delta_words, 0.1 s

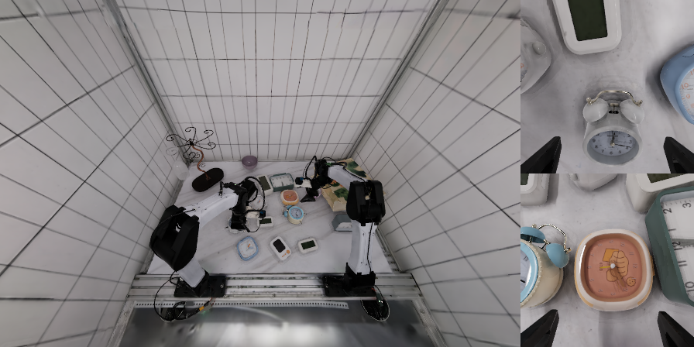R 230 738 479, -61 79 -4, -4 2 100, 93. L -91 718 313, -1 100 0, -5 0 -100, 92. Camera 800, 0 76 65, 100 0 0

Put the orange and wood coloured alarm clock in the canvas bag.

R down 4 away 1 tipaway 0 close 1 L open 1
